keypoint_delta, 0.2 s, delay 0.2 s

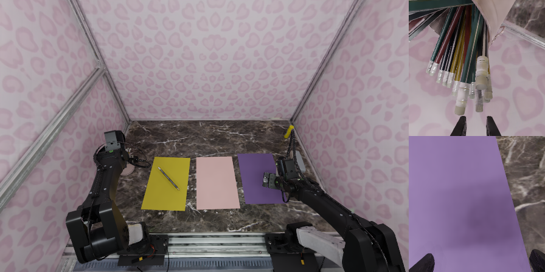R 357 782 374, 10 86 50, 98 0 -18, 88. L -436 656 400, -70 65 28, 10 48 -87, 19. Camera 847, 1 76 65, 100 -1 0

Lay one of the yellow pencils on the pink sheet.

R500500500504499499495500501 L497511505504503503505508496
